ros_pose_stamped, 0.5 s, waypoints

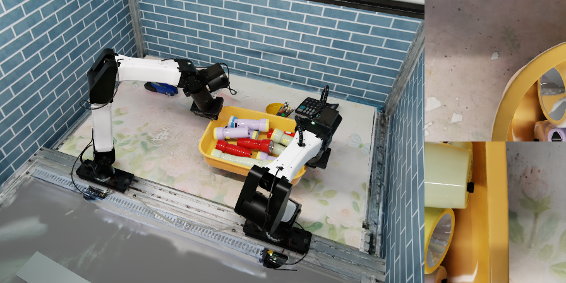R 198 -334 148, 45 3 -89, -1 -100 -4, 8. L 283 9 149, 37 -18 -91, -4 -98 18, 8. Camera -590 -328 992, 65 26 -72, 37 -93 0
right_pose: {position: {x: 0.1975, y: -0.3339, z: 0.1485}, orientation: {x: -0.973, y: 0.011, z: -0.229, w: 0.018}}
right_gripper: {position: 0.0078}
left_pose: {position: {x: 0.2825, y: 0.0089, z: 0.1491}, orientation: {x: 0.977, y: -0.002, z: 0.191, w: 0.094}}
left_gripper: {position: 0.0080}

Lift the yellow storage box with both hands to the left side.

right_pose: {position: {x: 0.1889, y: -0.1430, z: 0.1388}, orientation: {x: -0.980, y: 0.025, z: -0.200, w: 0.009}}
right_gripper: {position: 0.0000}
left_pose: {position: {x: 0.2841, y: 0.1996, z: 0.1401}, orientation: {x: 0.977, y: -0.009, z: 0.194, w: 0.087}}
left_gripper: {position: 0.0000}
